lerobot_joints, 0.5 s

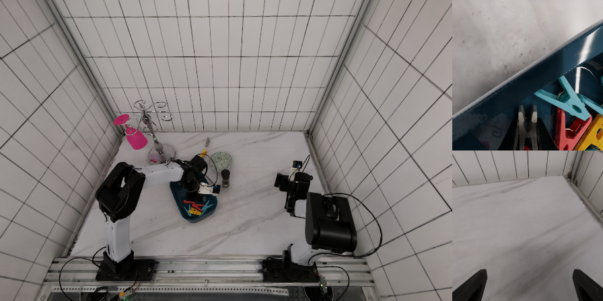R joints -10 89 22 41 -5 2, 376 -357 83, 89 -7 -44, -11 -99 -7, 93. L joints -36 115 74 -41 12 58, 295 51 18, -1 -24 -97, -100 8 0, 16. Camera -145 -74 870, 65 1 -76, 1 -100 -1
{"right_j1.pos": -9.6, "right_j2.pos": 88.9, "right_j3.pos": 21.5, "right_j4.pos": 40.6, "right_j5.pos": -5.0, "right_j6.pos": 1.9, "right_grip.pos": 100, "left_j1.pos": -35.7, "left_j2.pos": 114.7, "left_j3.pos": 73.5, "left_j4.pos": -41.3, "left_j5.pos": 11.5, "left_j6.pos": 57.7, "left_grip.pos": 17}

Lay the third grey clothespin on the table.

{"right_j1.pos": -9.6, "right_j2.pos": 88.9, "right_j3.pos": 21.5, "right_j4.pos": 40.6, "right_j5.pos": -5.0, "right_j6.pos": 1.9, "right_grip.pos": 100, "left_j1.pos": -34.6, "left_j2.pos": 108.8, "left_j3.pos": 79.2, "left_j4.pos": -48.8, "left_j5.pos": 11.3, "left_j6.pos": 56.4, "left_grip.pos": 0}
